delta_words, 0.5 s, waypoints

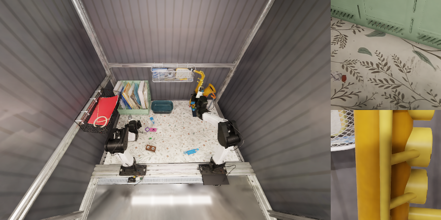R 276 591 687, 5 -5 100, 99 10 -4, 31. L -326 834 517, -37 45 81, 91 1 41, 89. Camera 897, -1 77 63, 100 1 0

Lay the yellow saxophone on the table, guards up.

R left 20 down 2 near 24 tipnear 3 tipright 3 close 31
